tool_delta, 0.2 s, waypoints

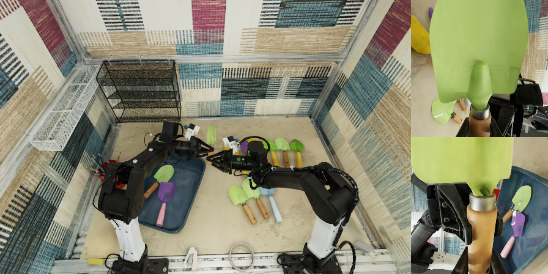R 11 697 462, -98 9 17, 11 99 10, 23. L 10 692 505, 96 27 6, 27 -95 -13, 22. Camera 876, -1 77 64, 100 1 0

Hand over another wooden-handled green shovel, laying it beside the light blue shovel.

R500500500500500500477 L500500500500500500521
